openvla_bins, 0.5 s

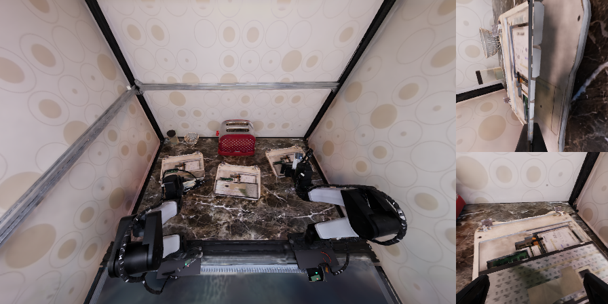R 384 73 834, 18 -47 87, 98 7 -17, 95. L -268 158 808, -13 -29 95, 7 95 30, 4. Camera 799, 0 -64 -77

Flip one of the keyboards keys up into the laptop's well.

128 128 128 128 128 128 254 125 106 114 70 129 120 0
